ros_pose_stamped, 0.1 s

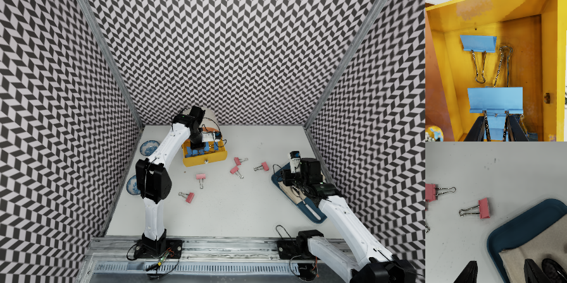R 295 -276 152, 70 7 -71, 10 -99 0, 46. L 430 130 186, 26 -21 -94, -96 -11 -25, 21. Camera -103 64 880, 63 1 -78, 1 -100 -1
right_pose: {position: {x: 0.2950, y: -0.2759, z: 0.1524}, orientation: {x: -0.923, y: -0.047, z: -0.381, w: 0.020}}
right_gripper: {position: 0.0464}
left_pose: {position: {x: 0.4300, y: 0.1297, z: 0.1862}, orientation: {x: -0.726, y: 0.666, z: -0.170, w: 0.013}}
left_gripper: {position: 0.0210}

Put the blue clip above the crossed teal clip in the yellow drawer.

right_pose: {position: {x: 0.2949, y: -0.2759, z: 0.1524}, orientation: {x: -0.923, y: -0.047, z: -0.381, w: 0.020}}
right_gripper: {position: 0.0463}
left_pose: {position: {x: 0.4354, y: 0.1086, z: 0.1606}, orientation: {x: -0.701, y: 0.685, z: -0.198, w: -0.009}}
left_gripper: {position: 0.0052}
